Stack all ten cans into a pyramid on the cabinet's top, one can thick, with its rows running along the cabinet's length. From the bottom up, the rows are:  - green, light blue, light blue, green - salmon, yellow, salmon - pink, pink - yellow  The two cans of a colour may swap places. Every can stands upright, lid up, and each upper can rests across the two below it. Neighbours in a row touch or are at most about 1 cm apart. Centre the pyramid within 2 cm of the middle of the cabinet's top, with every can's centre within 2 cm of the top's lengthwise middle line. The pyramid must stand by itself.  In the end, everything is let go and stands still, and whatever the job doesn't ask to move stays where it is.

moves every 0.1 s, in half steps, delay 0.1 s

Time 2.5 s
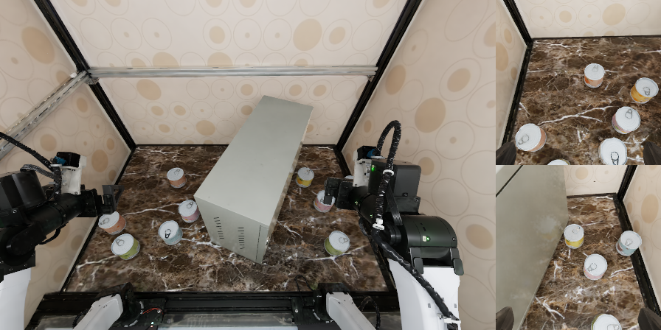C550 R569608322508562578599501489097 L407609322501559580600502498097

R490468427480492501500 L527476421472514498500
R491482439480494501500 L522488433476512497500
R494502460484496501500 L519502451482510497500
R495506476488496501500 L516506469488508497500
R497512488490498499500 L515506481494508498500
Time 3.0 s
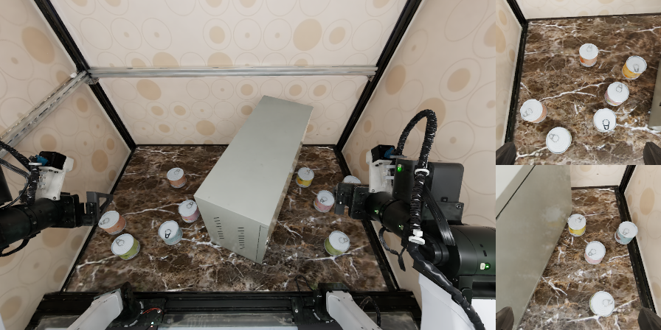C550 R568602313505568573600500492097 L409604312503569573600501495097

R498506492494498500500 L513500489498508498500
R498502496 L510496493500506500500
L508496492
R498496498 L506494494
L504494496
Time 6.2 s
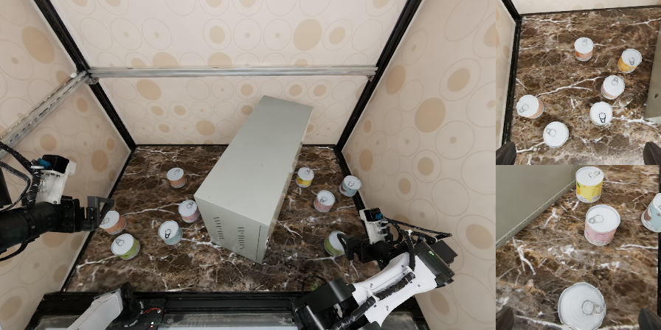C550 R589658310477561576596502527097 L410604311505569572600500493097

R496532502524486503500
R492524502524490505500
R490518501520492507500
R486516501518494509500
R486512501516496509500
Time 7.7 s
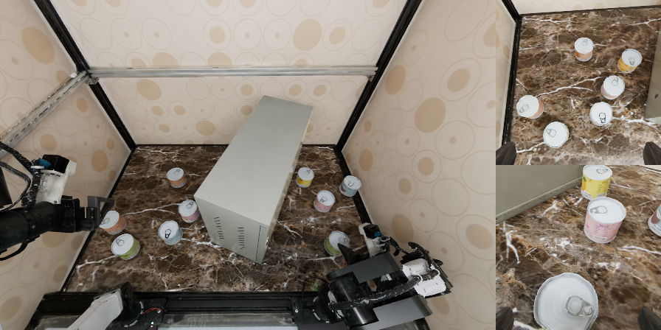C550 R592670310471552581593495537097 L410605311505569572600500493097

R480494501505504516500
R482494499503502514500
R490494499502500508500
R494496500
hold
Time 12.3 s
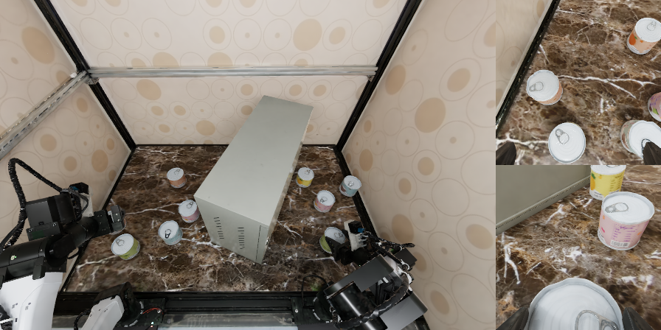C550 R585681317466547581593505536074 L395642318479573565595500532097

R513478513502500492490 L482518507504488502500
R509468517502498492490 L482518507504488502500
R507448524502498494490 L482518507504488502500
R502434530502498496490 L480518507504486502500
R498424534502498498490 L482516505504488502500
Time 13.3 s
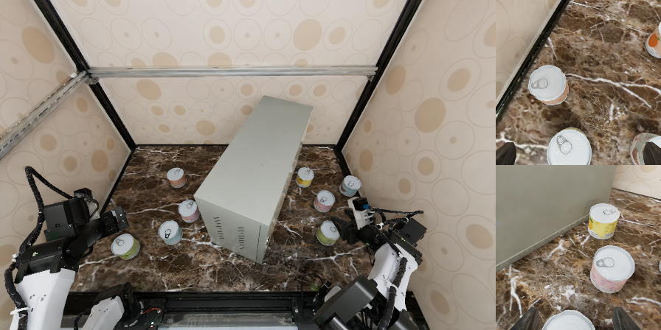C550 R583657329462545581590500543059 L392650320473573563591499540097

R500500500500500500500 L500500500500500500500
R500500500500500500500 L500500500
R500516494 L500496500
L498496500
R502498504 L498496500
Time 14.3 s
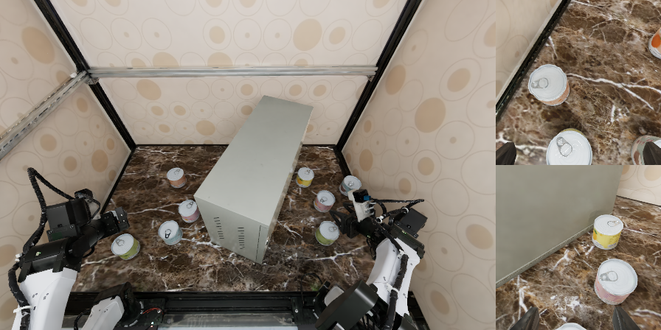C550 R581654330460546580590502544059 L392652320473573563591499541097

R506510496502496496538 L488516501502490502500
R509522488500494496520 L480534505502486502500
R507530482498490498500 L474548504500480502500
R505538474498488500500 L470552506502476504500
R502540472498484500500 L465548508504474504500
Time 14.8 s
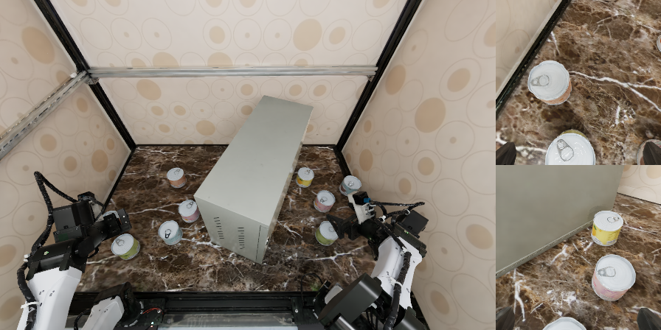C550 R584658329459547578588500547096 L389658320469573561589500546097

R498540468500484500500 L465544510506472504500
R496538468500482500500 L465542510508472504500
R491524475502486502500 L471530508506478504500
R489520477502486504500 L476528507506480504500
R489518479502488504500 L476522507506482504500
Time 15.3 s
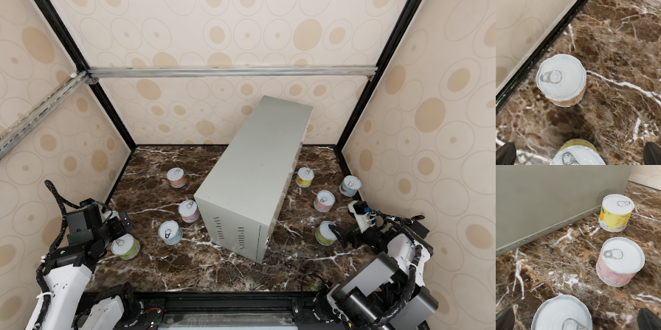C550 R585665325454549574584498554096 L385666321461572558583500556097

R493520478502490504500 L478528505504482504500
R491516481500492506500 L482524503502486502500
R489510483500494506500 L484520501502486502500
R489508485500496508500 L486518501504486502500
R491508485498498508500 L484522499502486502500
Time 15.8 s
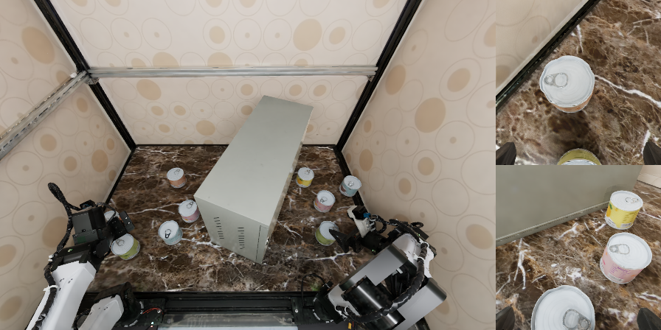C550 R586667323451549573581495558096 L383670322457570556579500561097

R491510485497498510500 L486524497500486502500
R489510485495496510500 L486522499500488502500
R489510485495498512500 L488518497500488502500
R489506487495498512500 L490514497500492502500
R489504489495500510500 L492510496500492502500
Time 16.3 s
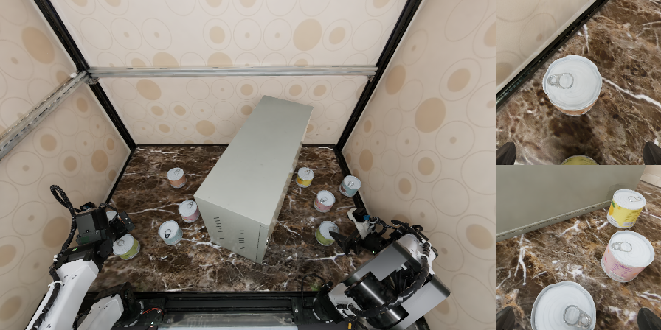C550 R586669322450548572580494559096 L381673323454570555577500564097

R489502489495500510500 L494508496500494502500
R489502489495502512500 L494508494500494502500
R489502489495502512500 L494510494498494502500
R488502491495500510500 L496508494
R490502493498500508500 L498502498
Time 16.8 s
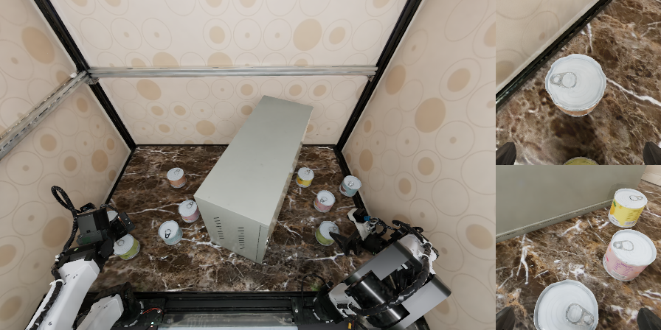C550 R586669321449548572581497559096 L380674322453570554575500566097

R492502496498500506500
R496502498
hold
hold
hold
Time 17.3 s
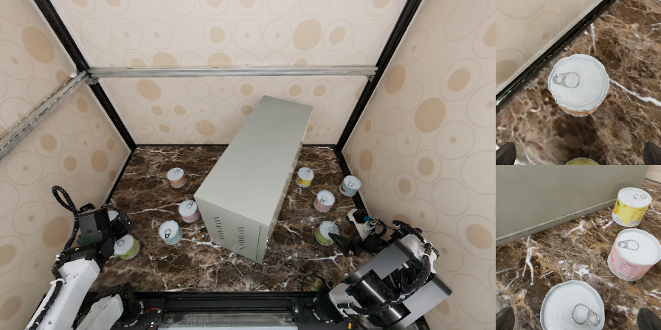C550 R585669321448548571581499559096 L380674322452570553575501567097

hold
R496510502
R494518504
R494528508
R497532512500502500500
R495540516
R495544518
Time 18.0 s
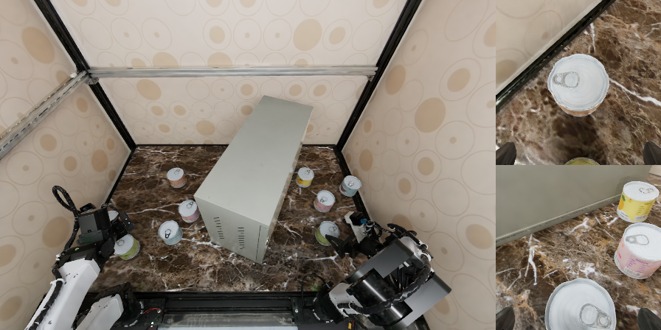C550 R582674320447547571581503559096 L380674322452570553575501567097

R497546520
R501546522
R503544524504502494500
R503542526504502494500
R505542524502502494500
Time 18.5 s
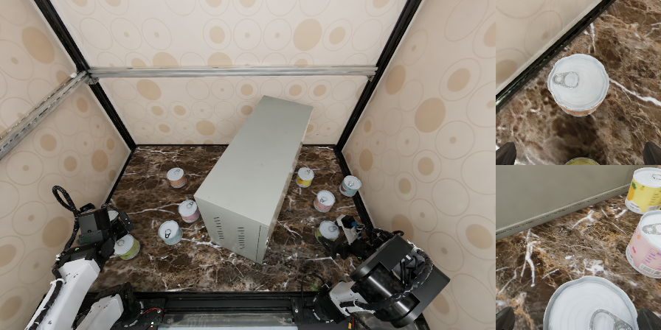C550 R580682323446544572581502559096 L380674322452570553575501567097

R503550518494502494500
R503554510488502493500
R502560502480504491500
R502560496476504491491
R502562494472506492491
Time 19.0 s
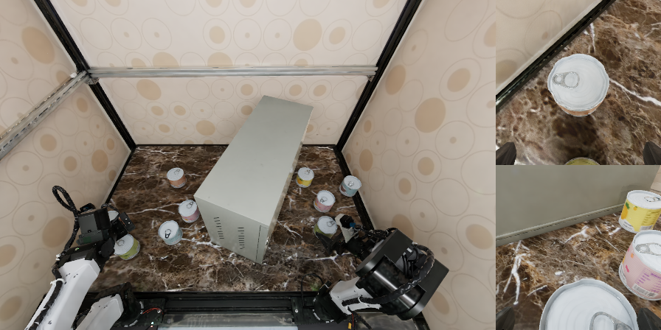C550 R579682327445535576580495560093 L380674322452570553575501567097

R503562490468506494495
R499560486466506496500
R499560482464506496500
R499560480464506496500
R499560480462506496470
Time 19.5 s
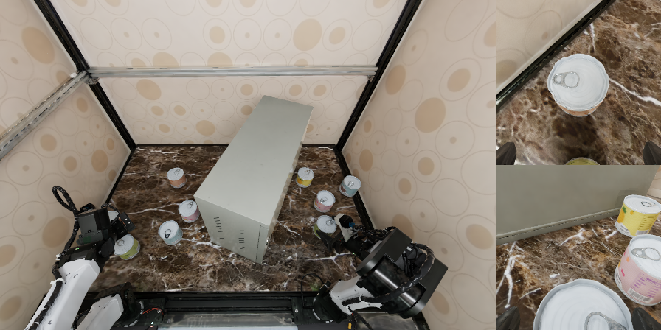C550 R579683328446533577580493560088 L380674322452570553575501567097

R499560480462506496470
R497560478462506498484
R499564478460506496500
R499564478460506496500
R499562478460506496500
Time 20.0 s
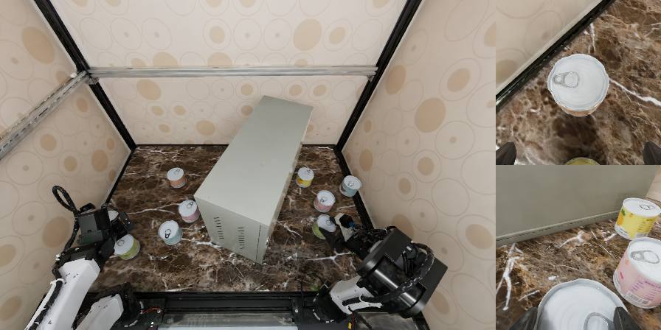C550 R579682329445532577580492560060 L380674322452570553575501567097

R499544480462506494500
R499526484462506494500
R499504486460506496500
R500480492464508496500
R506482494474508495500
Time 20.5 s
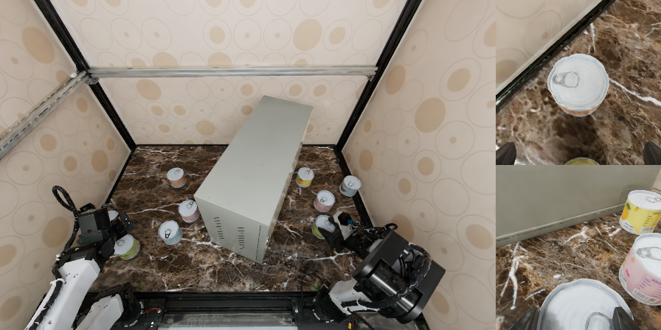C550 R578682328446541573581501559059 L380674322452570553575501567097

R510484499486504491500
R516486507499502488500
R518486509503500486500
R519488511505500484500
R519488511505500484500
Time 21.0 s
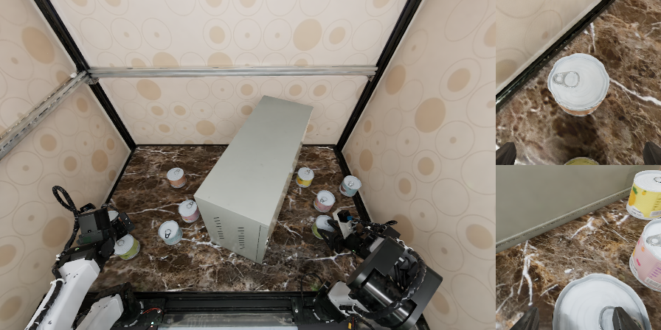C550 R577681326446545571582509557059 L380674322452570553575501567097

R517476515507500484500
R513466519507498488500
R509442525508498492500
R504428530506500496500
R498404538506500498500
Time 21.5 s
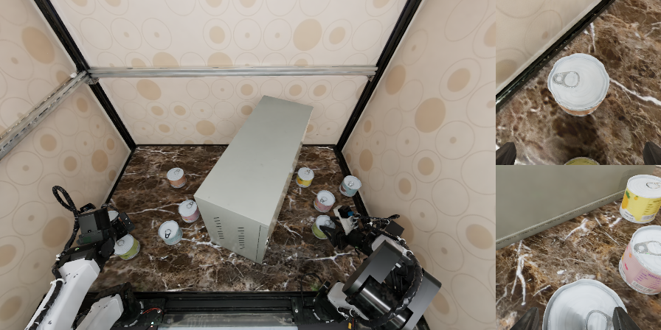C550 R579676329449549571582503557059 L380674322452570553575501567097

R495388544
R495376550504504502500
R493374550502506504500
R491374550500508504500
R491372552500508504500
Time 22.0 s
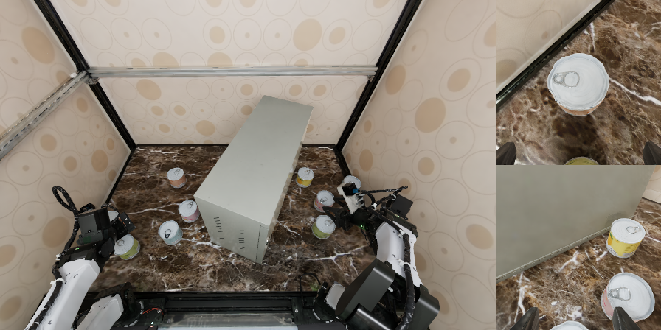C550 R577653339449549571582501557059 L380674322452570553575501566097

R489372551500510504500
R489372551502512502500
R489376551500514504500
R489380555500514504500
R489382557500516504500
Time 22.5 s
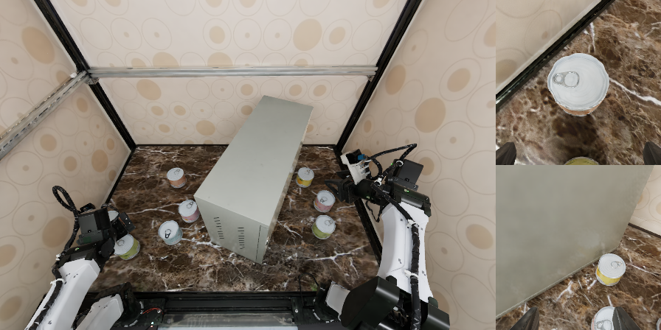C550 R573627349453549573585501553059 L380674322452570553575501566097

R487382559502516504500
R482382561502518502500
R480382563504518502500
R472388569504520502500
R466396574504520502500
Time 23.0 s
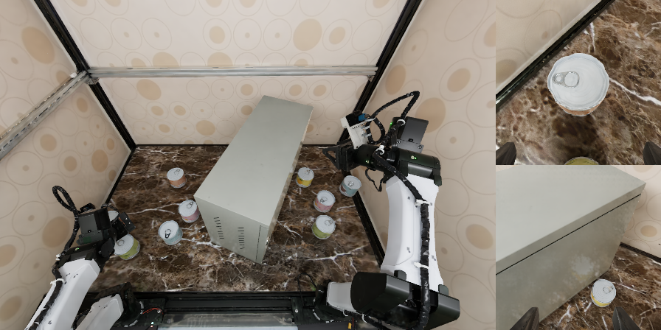C550 R567604360458549576588502547059 L380674322452570553575501566097

R460420574504520502500
R458442574504520502500
R462460568504518500500
R460468570506518500500
R456470572508516498500
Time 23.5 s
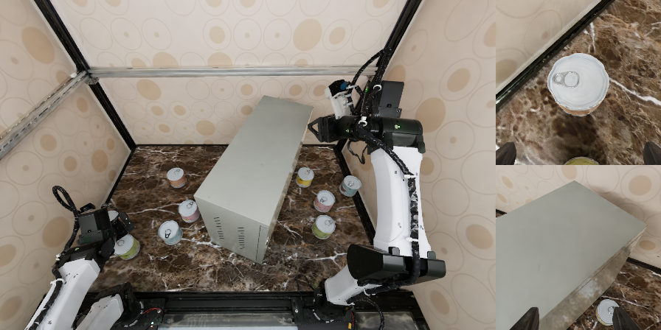C550 R555595373464552577592504540059 L380674322452570553575501566097

R452474571510516499500
R448476575512514499500
R448480575512516499500
R450480573514516499500
R471478554514512501500
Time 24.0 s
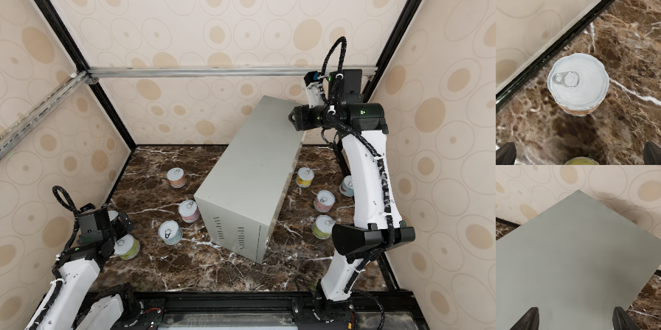C550 R542596384470555578594503534059 L380674322452570553575501566097

R477478547516512501500
R480474543516510501500
R473470547520508501500
R469472546518504503500
R476478541516504503500
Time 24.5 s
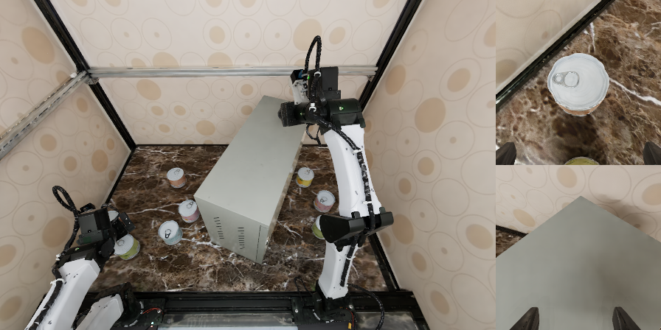C550 R536599389474556578595502530059 L380674322452570553575501566097

R484474539518506503500
R484474531518504503500
R482470531518502503500
R482470533518502503500
R482472537518502503500
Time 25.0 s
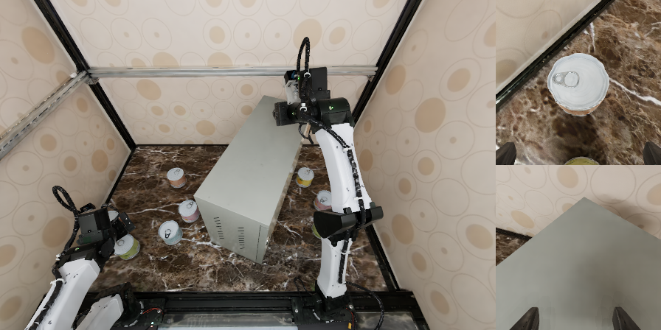C550 R533599392476555580596502528059 L380674322452570553575501566097

R484478529516502503500
R489474523516502503500
R493470522516500503500
R497464520518500503500
R497464520518500503500
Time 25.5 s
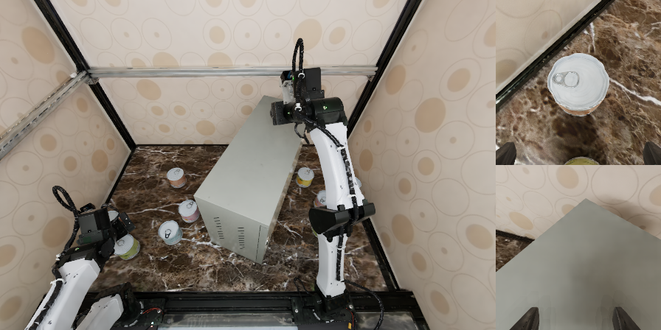C550 R532600394477556580596502527059 L380674322452570553575501566097

R495470520516500503500
R495472520516498503500
R495472520516498503500
R495474518514498503500
R497482512510498503500
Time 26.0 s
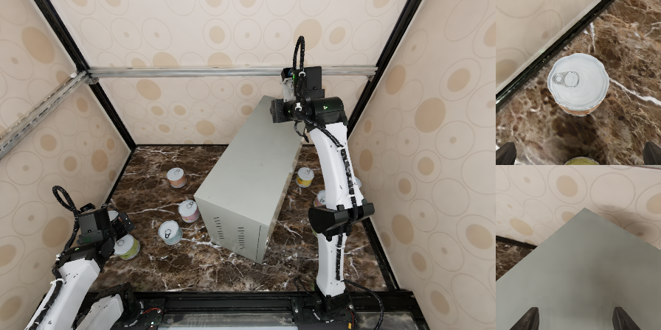C550 R531598395477552582596501527059 L380674322452570553575501566097

R498490508506498500500
R498494504
hold
hold
hold
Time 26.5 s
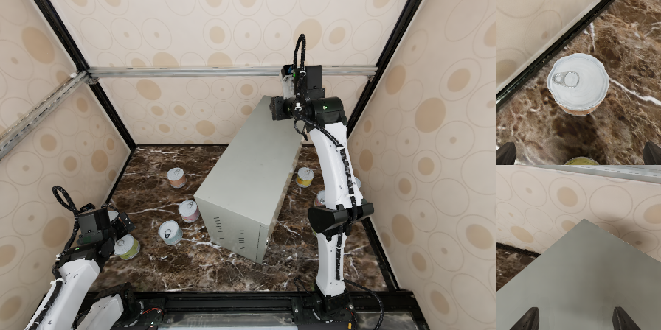C550 R531597397476550584596501527059 L380674322452570553575501566097

hold
R502498496
hold
R500504498
R500504498
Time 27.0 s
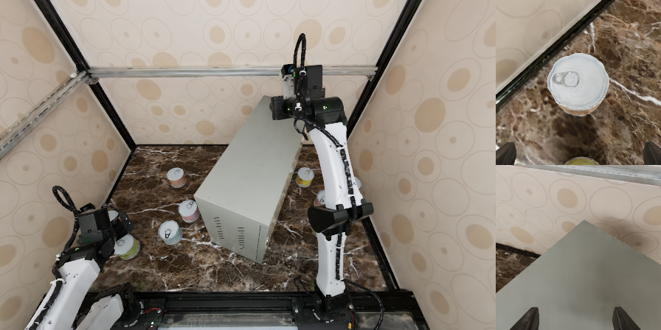C550 R531596397476549584596501527059 L380674322452570553575501566097

R509504488496500500538
R517502479496500500538
R530502460492498498520
R546478439496496500500
R561450421504496500500
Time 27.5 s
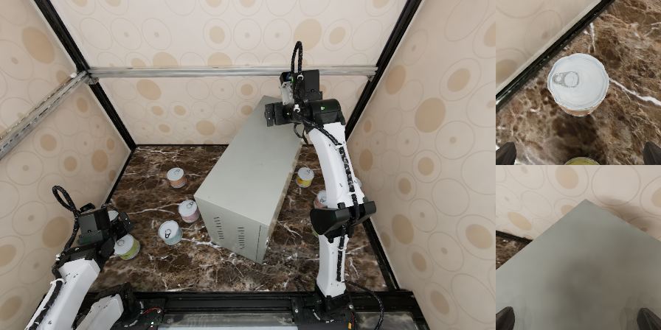C550 R534603395477557579596501528096 L380674322452570553575501566097

R565448410504494500500
R555458413502492500500
R549474417500492500500
R545494418496492500500
R547506415492492500500
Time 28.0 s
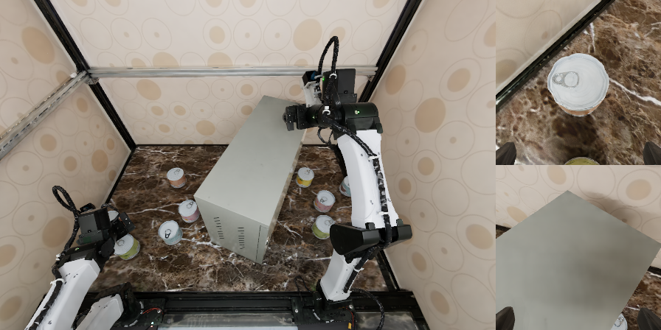C550 R547597380476557579596501529096 L380674322452570553575501566097

R534498432496492500500
R532498430498492500500
R532504424496492500500
R541514414494492502500
R530504430498494502500
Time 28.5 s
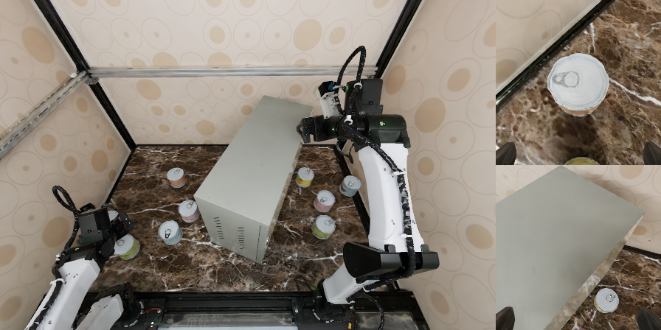C550 R557599369475559577596502530096 L380674322452570553575501566097

R524512427498492500500
R522524427496492500500
R529538420494492500500
R524524435496494500500
R516528437498492500500
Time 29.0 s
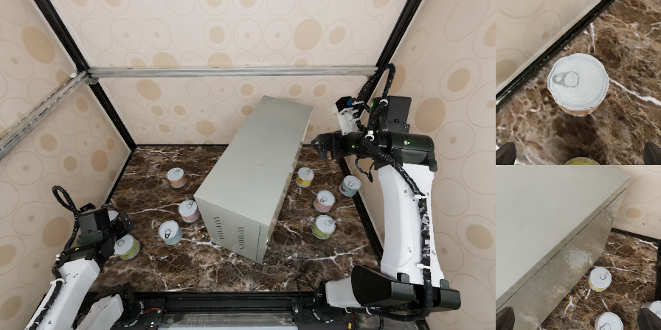C550 R566603357476561575596502529096 L380674322452570553575501566097

R512538435496492500500
R518556425494494500500
R513536443
R509536444500494500500
R507542444500492500500
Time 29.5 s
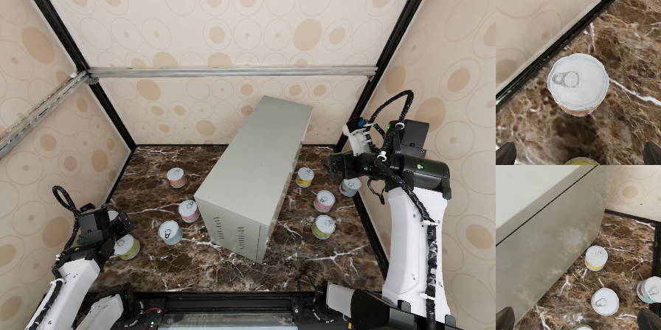C550 R571610346477564574596501529096 L380674322452570553575501566097

R514558435496494500500
R509542448
R503542450500494500500
R503552446498494502500
R508566436
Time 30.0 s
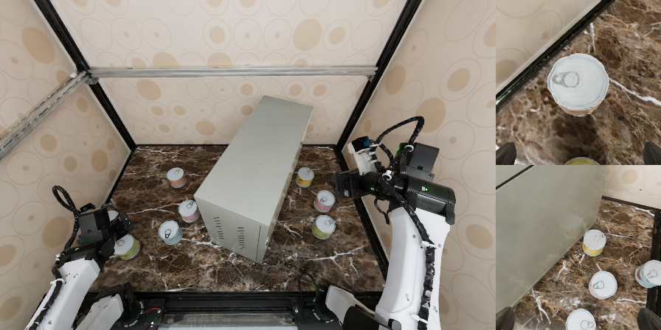C550 R576620336478566572596501528096 L380674322452570553575501566097

R503548450498496502500
R497548452500494502500
R497554448498496502500
R499568440496498504500
R497554452
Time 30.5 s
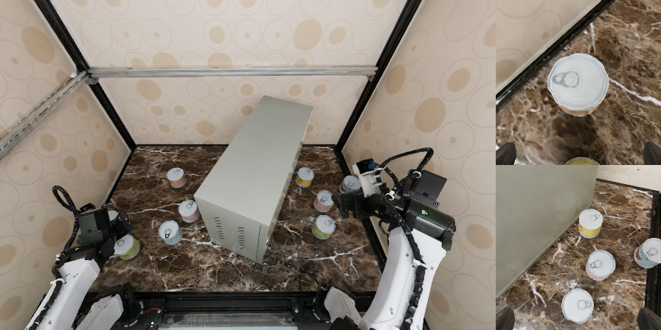C550 R581631326483567572597499524096 L380674322452570553575501566097

R488548457498496506500
R486546461498496508500
R486548461498498508500
R484542465497496510500
R480536471497496510500
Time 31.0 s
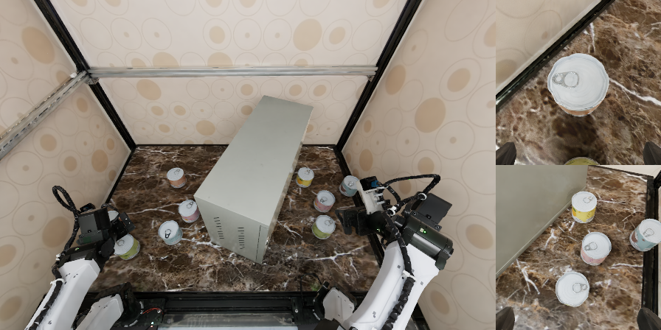C550 R583638320486567573598497522096 L380674322452570553575501566097

R479532475497496510500
R477530477495496510500
R477528477495496512500
R479528477495496512500
R477530477497498514500
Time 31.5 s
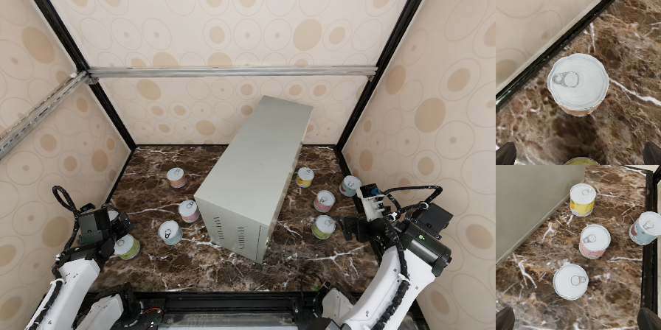C550 R584641317487568572598496521096 L380674322452570553575501566097

R475528479497498514500
R473522482497496514500
R475516487497496512500
R475516489497496514500
R475516491497496514500
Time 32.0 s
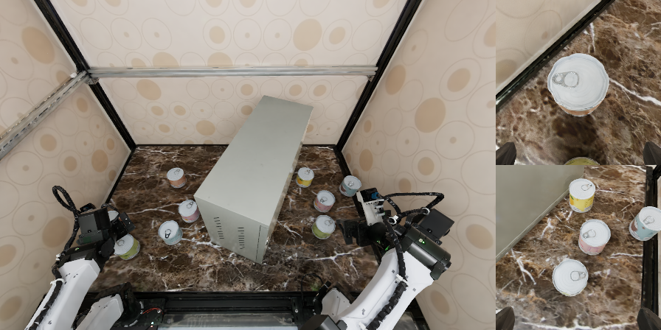C550 R585642316487568573598496521096 L380674322452570553575501566097

R475516491497496514500
R475516491497498514500
R478512491497498512500
R484506493498498508500
R490502497
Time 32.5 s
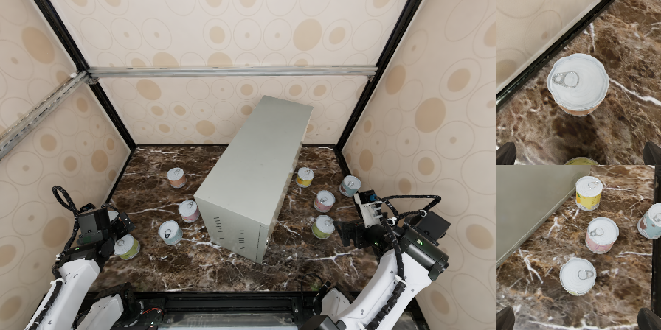C550 R582644315483568572597501522096 L380674322452570553575501566097

R496502498
hold
hold
hold
hold
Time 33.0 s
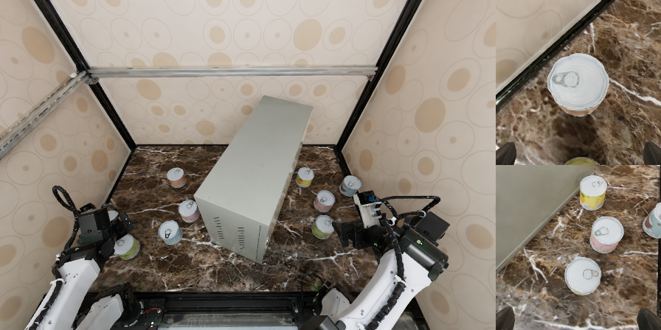C550 R581644315482568571597502522096 L380674322452570553575501566097

R502506504502496500500
R504512506504494500500
R503522512508486500500
R505528520510480499500
R508536529514472499500
R510542533518468499500
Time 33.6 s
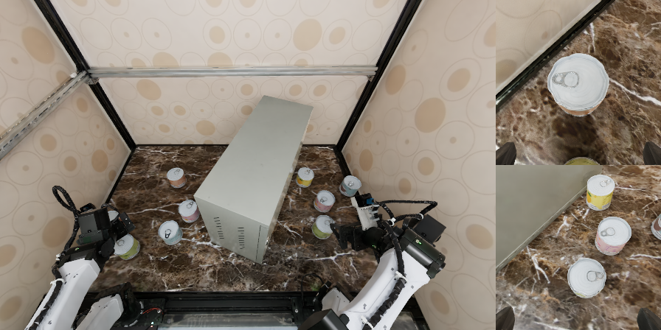C550 R581649316474566571595505530096 L380674322452570553575501566097

R510542533520466499500
R508540533524464497500
R506540532526464499500
R502538530526466499500
R501526524522476497500
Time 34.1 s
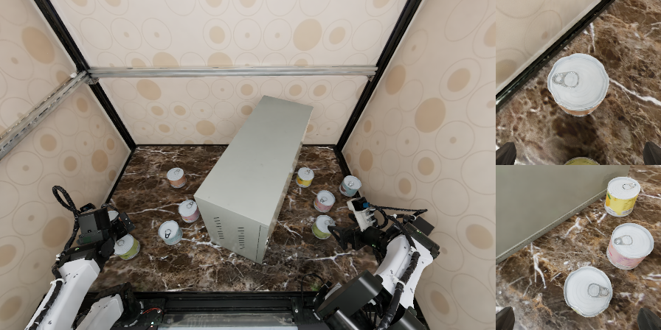C550 R582661321456558569587507550096 L380674322452570553575501566097

R501522520520480497500
R499518518518482499500
R499520518514482503500
R497522514510484503500
R495514512510488503500
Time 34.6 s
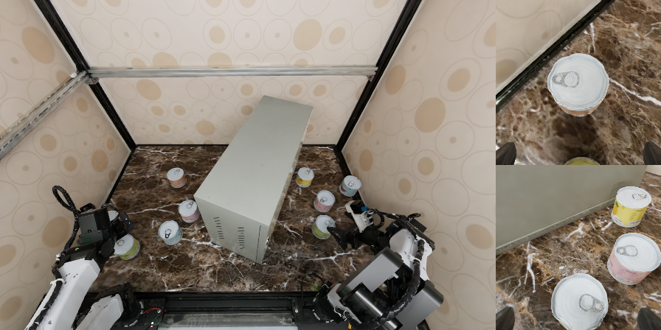C550 R584666324449552568581503559096 L380674322452570553575501566097

R493510510508488502500
R491512510508488504500
R491514510506488504500
R493512510506490504500
R494506508506492504500
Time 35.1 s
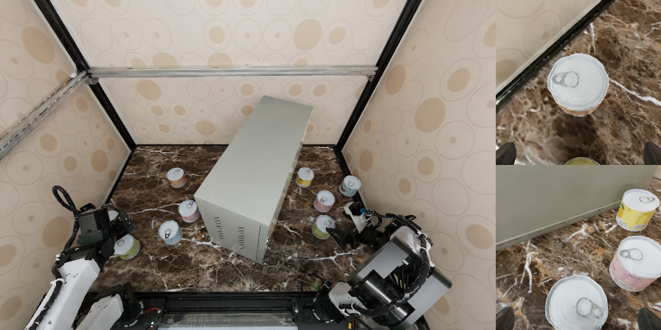C550 R583669326444549567577502563096 L380674322452570553575501566097

R496502506504496502500
R496498506
R494498504
R494498502
R492498502
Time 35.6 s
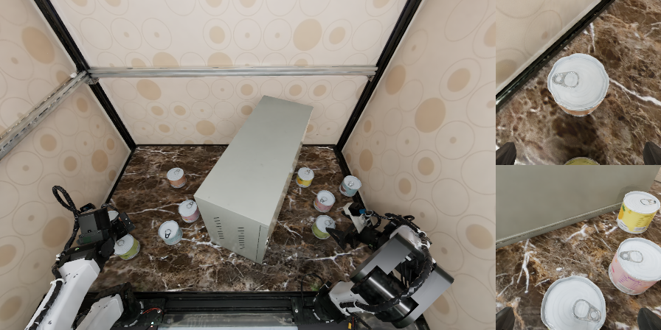C550 R584670326444548567577500564096 L380674322452570553575501566097

R494498502
R494498500
hold
hold
hold
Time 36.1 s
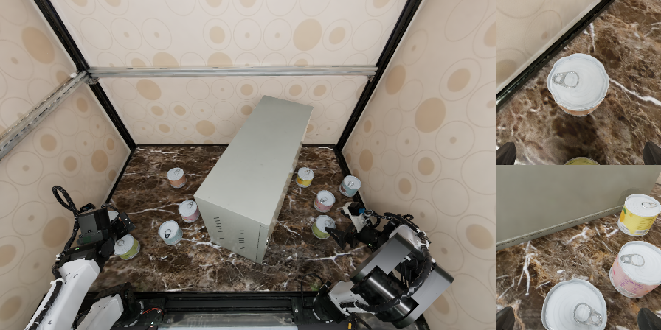C550 R583670327443548567576500565096 L380674322452570553575501566097

R496508502
R492518504
R490528507
R491534512
R493540518
R495544520
R497546522
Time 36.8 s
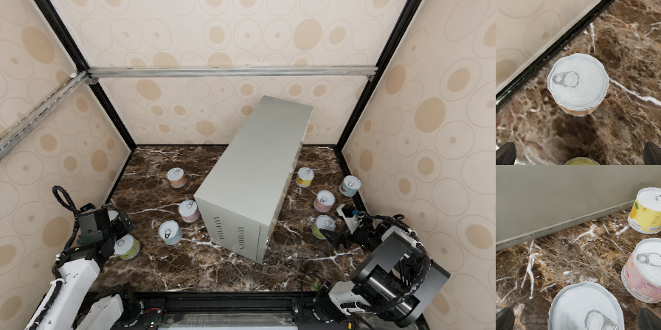C550 R578676327441548565575503566096 L380674322452570553575501566097

R501546524
R501546526504502496500
R503542526504502496500
R507532522502504494500
R505538514496504494500
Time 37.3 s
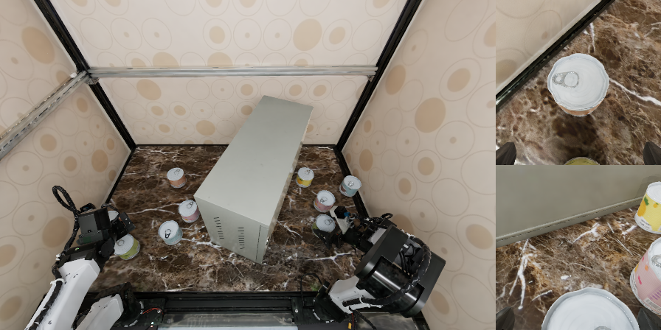C550 R576683331439545566574503567096 L380674322452570553575501566097

R505532512496504492500
R507532512498504492500
R509526511498504492500
R511524511498504492500
R511524511499504490500
